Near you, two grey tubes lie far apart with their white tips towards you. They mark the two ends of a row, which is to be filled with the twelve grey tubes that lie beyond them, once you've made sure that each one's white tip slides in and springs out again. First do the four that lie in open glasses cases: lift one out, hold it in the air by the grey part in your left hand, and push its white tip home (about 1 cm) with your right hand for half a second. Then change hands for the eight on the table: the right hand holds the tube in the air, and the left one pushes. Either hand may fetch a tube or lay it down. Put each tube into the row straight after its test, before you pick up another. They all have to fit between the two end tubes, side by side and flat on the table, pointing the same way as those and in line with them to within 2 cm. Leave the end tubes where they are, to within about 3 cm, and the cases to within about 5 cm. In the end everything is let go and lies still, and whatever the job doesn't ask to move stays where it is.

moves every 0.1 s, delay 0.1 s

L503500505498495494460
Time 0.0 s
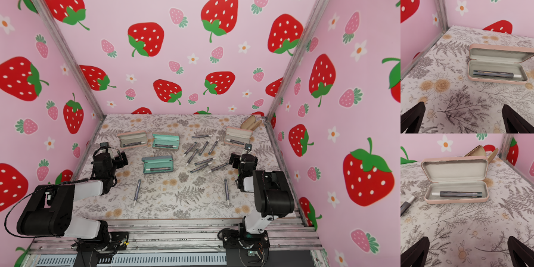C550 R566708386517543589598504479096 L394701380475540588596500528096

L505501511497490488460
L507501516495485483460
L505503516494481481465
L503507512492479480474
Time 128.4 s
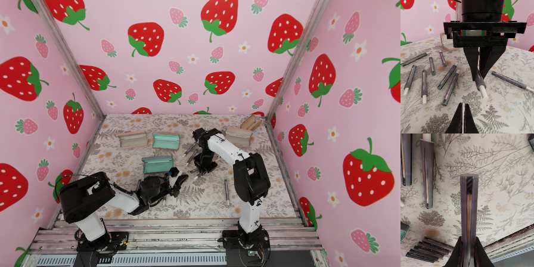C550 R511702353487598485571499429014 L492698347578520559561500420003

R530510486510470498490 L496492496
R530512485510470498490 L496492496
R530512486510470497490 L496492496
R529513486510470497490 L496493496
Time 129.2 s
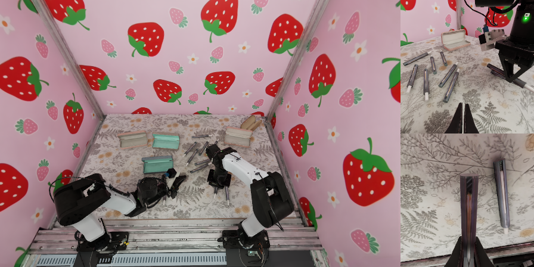C550 R529710337496600492597502476014 L490697346578520559561500420003

R510516503508484499490 L497494497
R506517506507489499490 L498494497
R505519506506492499490 L498494497
R504517506505494499490 L498494498
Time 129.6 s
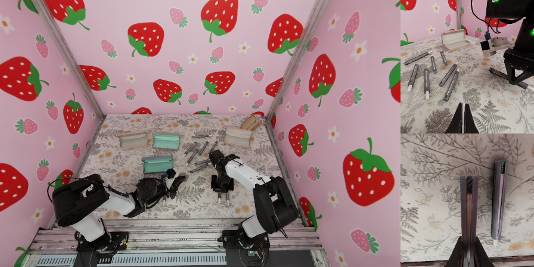C550 R532715335498600495600502492014 L489697345578520559561500420003

R503515506505495499490 L498494498
R504514505504496499490 L498493498
R504515503503496499490 L498493498501500498500
R504515502502497498490 L499495498
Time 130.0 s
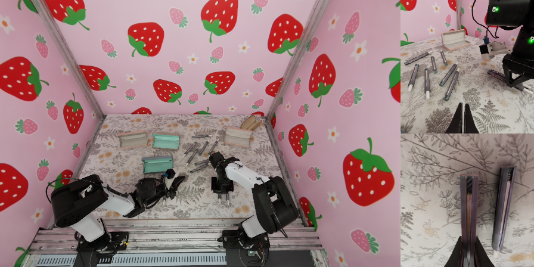C550 R532718336498600498600502496014 L489696345578519559561500420003

R505515502502497498490 L499497499
R504512502502498498490 L500496499
R504509502 L500495500
R504507502 L500496500
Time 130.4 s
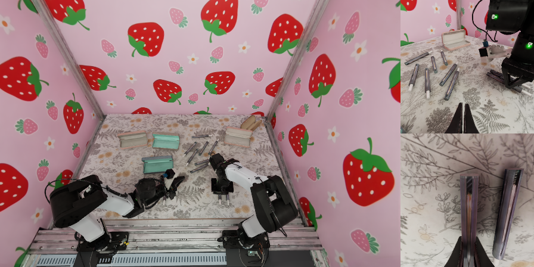C550 R532720336498600499600502498014 L489697345578520559561500420003

R504507501 L500496500
R504507501 L500496500
R504507500 L500497500
R504506500 L500498500
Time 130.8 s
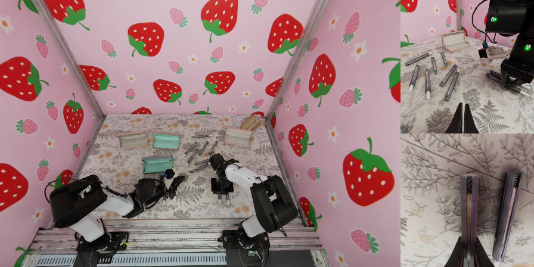C550 R532721336498600500600502498014 L489696345578518560561500420003

R503503501
R501501501
R501501501
hold
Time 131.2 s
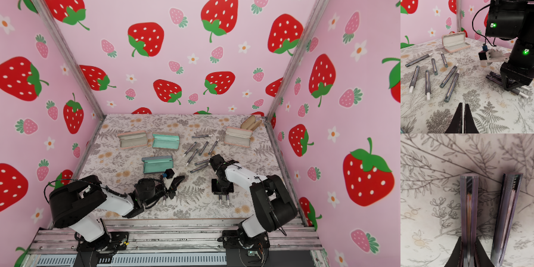C550 R533721337499600500600501499014 L489695345578518560561500420003

hold
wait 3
R500500499499500500516
R500499499499500500516
R500499499500500500514
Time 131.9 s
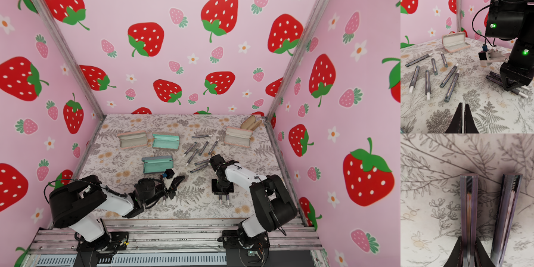C550 R533722337499600500600501499021 L489695345578518560561500420003

hold
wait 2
R499481500507499504500
R499463501514499507500
R498458503513491506500
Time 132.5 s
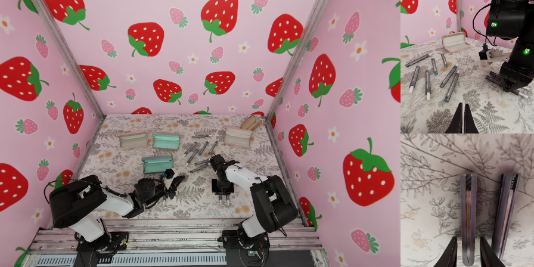C550 R533720337498600503600502499028 L489695345578518560561500420003

R497463504507484503500
R495476508501477498500
R493478515500474498500
R490481520500472498500
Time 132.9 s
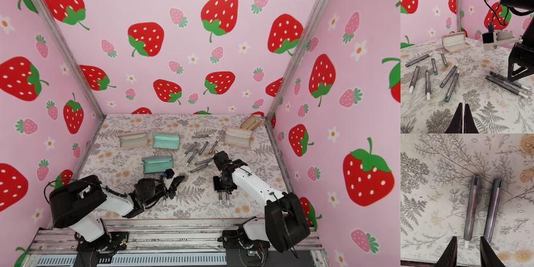C550 R533709338494599511599504513028 L489695345578518560561500420003

R489484523500472498500
R487489524501471499500
R487491524501471499500
R487492525501471499500
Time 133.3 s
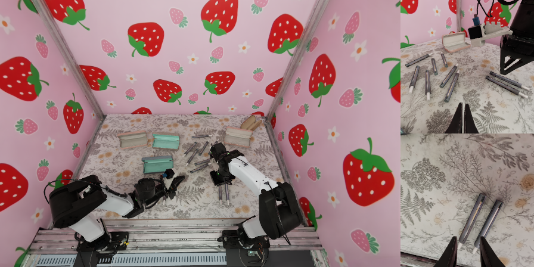C550 R530705345495599509592501539028 L489695345578518560561500420003

R486493527501471500500
R485494528502471500500
R485495527501471500500
R485495526501470500500
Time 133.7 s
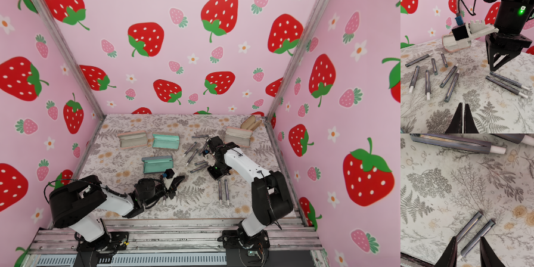C550 R527704352496600508578498562028 L489695345578518560561500420003

R485494526501470500500
R485495526501470500500
R485495526501471500500
R485496526500471500500
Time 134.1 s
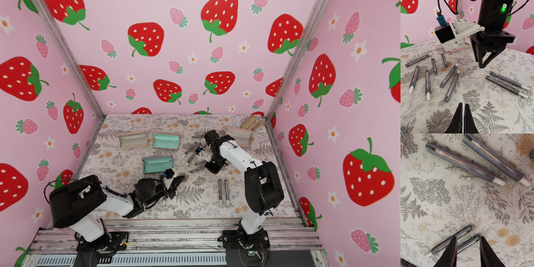C550 R524704360497600508558496581028 L489695345578518560561500420003

R485496525500471500500
R486496524500471500500
R486497523500471500500
R486497523499471499500
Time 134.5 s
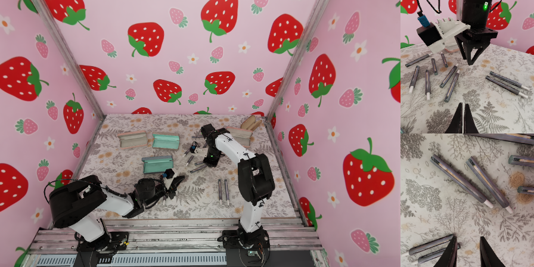C550 R520703369497600508533494594028 L489695345578518560561500420003

R486498524499471499500
R487499523499471499500
R488499521499471499500
R491500513499478499500
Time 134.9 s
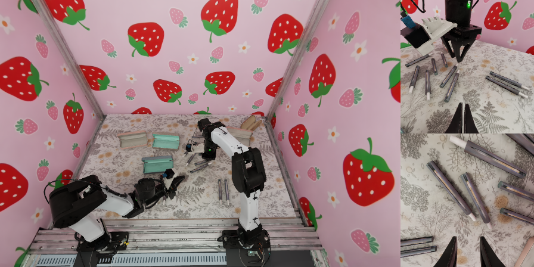C550 R517703377497600507507493600028 L489695345578518560561500420003

R492500512498481499500
R493501510498482499500
R492501512499483499500
R494502509499486500500
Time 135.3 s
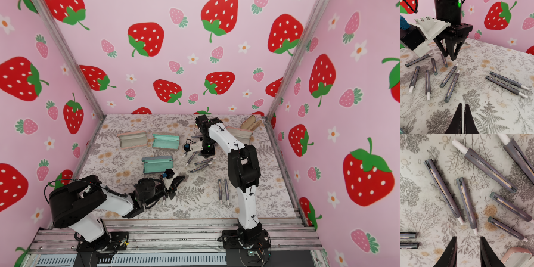C550 R514703382497600507485493599028 L489695345578518560561500420003

R495504506498488499500
R496506505499488499500
R496508505499488499500
R496509505499488499500
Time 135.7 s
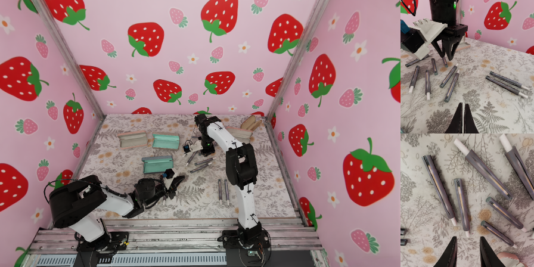C550 R514704384498600506475493597028 L489695345578518560561500420003

R495509506499488500500
R495506506500491501500
R495503505500495501500
R495500505501497501500
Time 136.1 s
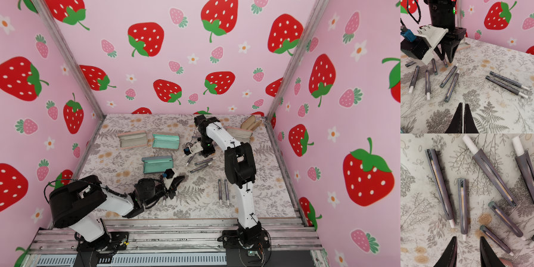C550 R514706384499600505465495594028 L489695345578518560561500420003

R495501504
R495501504
R495501504
R495501503
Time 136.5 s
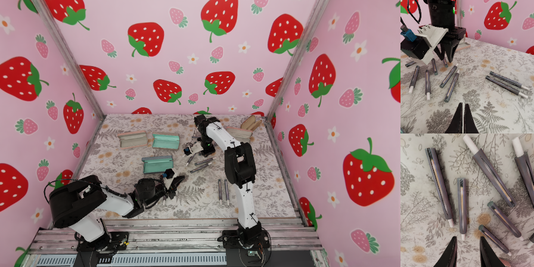C550 R514706385499600505465495593028 L489695345578518560561500420003

R496501502
R498500500
R498500500
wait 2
R500513499496501500500
R501523497494501499500
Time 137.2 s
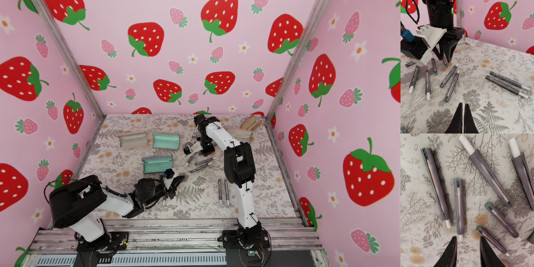C550 R513706386499600506464494593028 L489695345578518560561500420003

R502530496492501498500
R502523495494501498500
R502518495495501498500
R502514496496501499500
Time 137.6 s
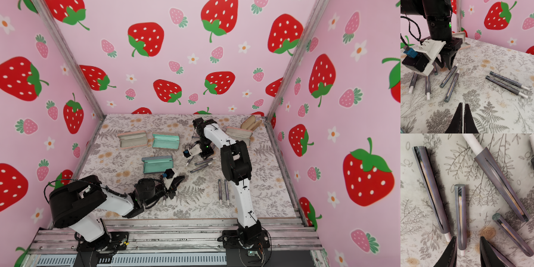C550 R513714385501600499464501593028 L489695345578518560561500420003

R502515496495501498500
R502516496495501498500
R502513496496501498500
R502510496496501499500
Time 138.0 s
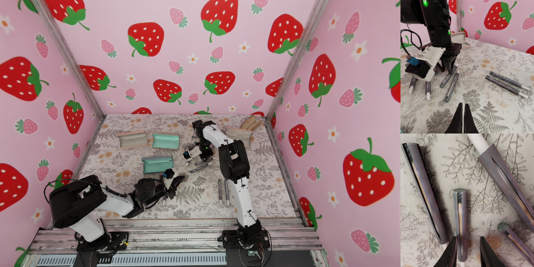C550 R513719385502600496464505593028 L489695345578518560561500420003

R502508496497502499500
R502509496496502499500
R502509496497502499500
R502507497497502499500
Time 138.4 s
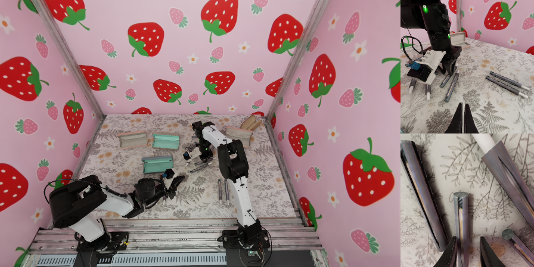C550 R513721384503600494464507593029 L489695345578518560561500420003

R502505497
R502502497
R502500497
R502500497
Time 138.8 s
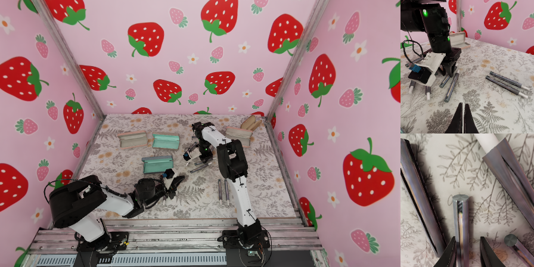C550 R513722384503600493464508593029 L489695345578518560561500420003

R502500497
R502500497
R502500497
R502500497
R502500498
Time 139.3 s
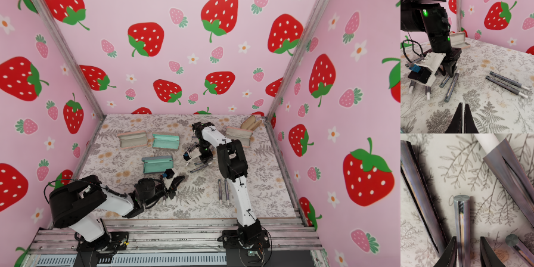C550 R513722384503600492466509593029 L489695345578518560561500420003

hold
hold
R500500500500500500472
R500500499500499500472
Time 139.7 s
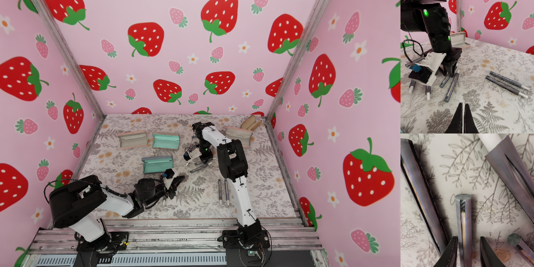C550 R513722384503600491466509594021 L489695345578518560561500420003

R500500500500499500488
R500500500500499500488
R500500500500500500488
hold
R500485500503501501490 L499500501
R499470501507503503490 L498500502
R499465501508504503490 L498500502
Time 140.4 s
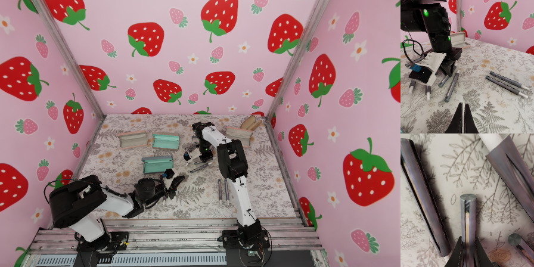C550 R514722383504600491466509594013 L489695345578518560561500420003

R499464501507511503490 L497500503
R498469502506518503490 L496500504500499500500
R498477500503524502490 L496499504
R498479500502527502490 L496499504
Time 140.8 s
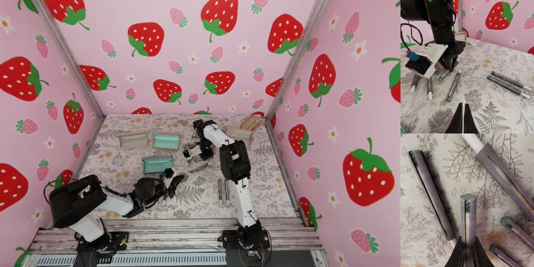C550 R513716383501600495476505597013 L488695346578518560561500421003

R497477501502529502490 L496499504500499500500
R496475503503530502490 L496498504
R496475503503530502490 L496498503500499500500
R496476502503530502490 L495497504
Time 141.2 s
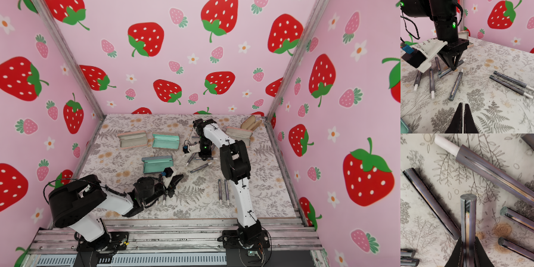C550 R513714383501600493502507600013 L487696347577519561562500422003

R496477501502530502490 L495497504
R495477501502530502490 L495496504501499499500
R494476501503530502490 L496496504
R494477501503530502490 L496495503501499499500
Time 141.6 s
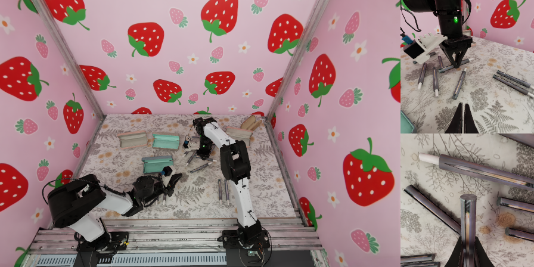C550 R512712382499600491529509595013 L485696348576520562564500423003

R493478500502530501490 L496495504
R492476500503530502490 L496495504
R490476501503530502490 L496495505501499500500
R491478499502530501490 L496495505
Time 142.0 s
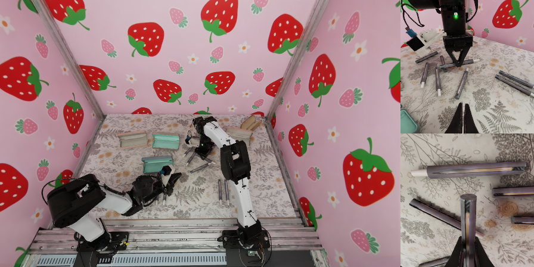C550 R512711381498599490555510583013 L484696349575520564565500424003

R491477500503530501490 L497495504501499499500
R490477500503530501490 L497495505
R489479498503529501490 L497495505
R487478498503529501490 L497495506501499499500
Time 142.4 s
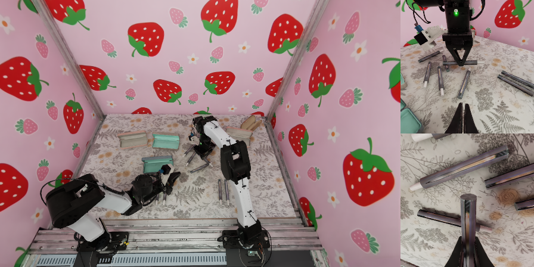C550 R511709381497599488577510563013 L483696351574520565566500425003

R487477498503529501490 L498495506
R487477499503529501490 L499495505501499499500
R488477500503529501490 L500495506
R488477499503529501490 L500495507
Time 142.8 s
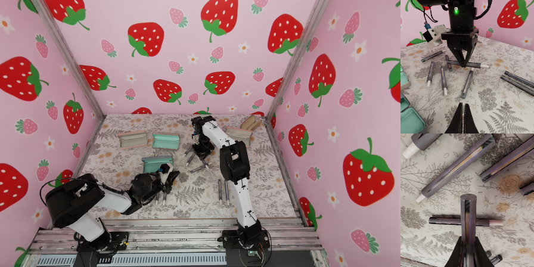C550 R509708379495599486592510539013 L482696352573520566567500426003

R488478499503529501490 L500495508501499499500
R487478498503529501490 L502495509
R487478499503529501490 L504495508501499499500
R488477499503529500490 L505496509
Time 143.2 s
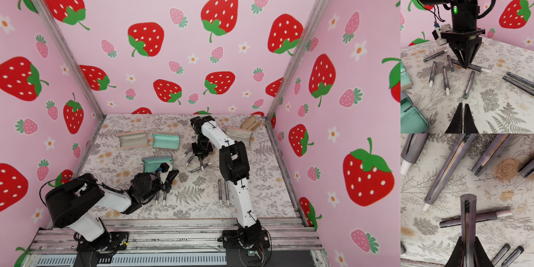C550 R507708378493599485599509512013 L481696353572520567568500427003

R488477499503529500490 L505498509
R488477499503529500490 L505500509501498500500
R488477499503529500490 L505500509
R489477499503529500490 L505499509
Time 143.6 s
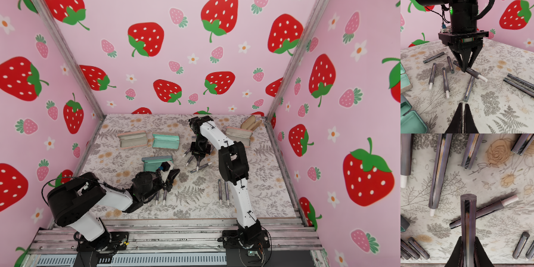C550 R505707376492598484598505484013 L482696354572520567568500427003

R489476499503529500490 L506497509
R489476499503529500490 L506496509
R489476499502529499490 L506496509
R489477499502529499490 L506497509
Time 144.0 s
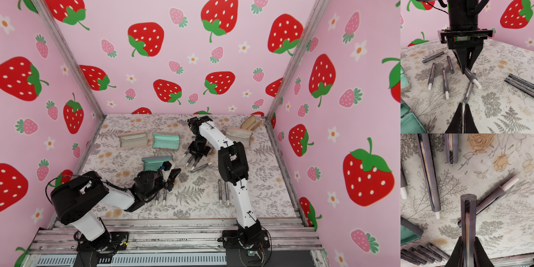C550 R503706375490598483590502457013 L483697355572520567568500427003

R489477499502528499490 L506496509
R490480497501528499490 L506496509
R492481498502520499490 L505497507
R493481500504513500490 L504497506
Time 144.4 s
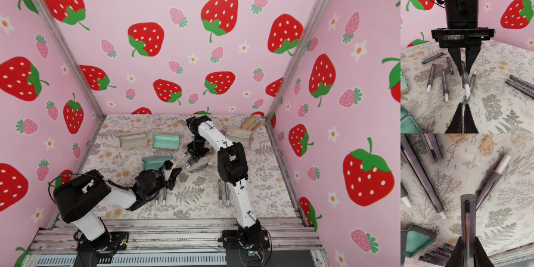C550 R501705374488598482575497434013 L485697356572520567568500427003

R495481502505506501490 L503497505
R495482503506503501490 L502496506
R496481503506501501490 L502496506
R496482503506501501490 L502495506
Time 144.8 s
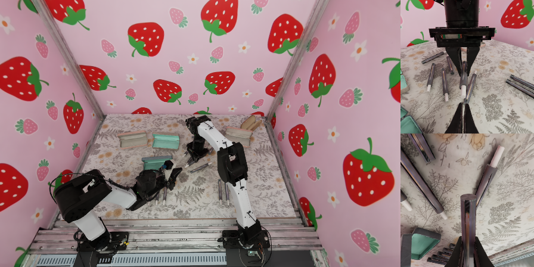C550 R501705374488598482570496429013 L485697357572521567568500427003

R497483502506500502490 L502495504
R498488502504500501490 L501496503
R500496502 L501497502
R501503501
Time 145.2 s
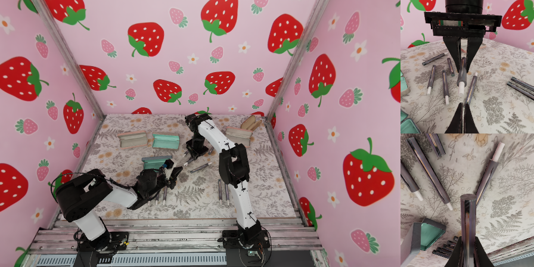C550 R499699374485598487569501428013 L485697358571520567569500427003

R501506500
R501506500
R501506500
R501505500
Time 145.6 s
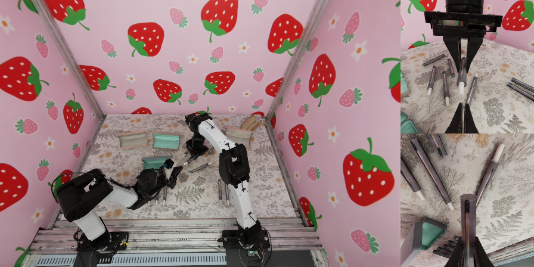C550 R500699374485598488569501428014 L485696358571519568569500428003

R501505500
R501505500
R500505500
R500505500
R500505500 L500499503
R500505500 L501498507
R501505500 L502499508
R500503500 L503503507
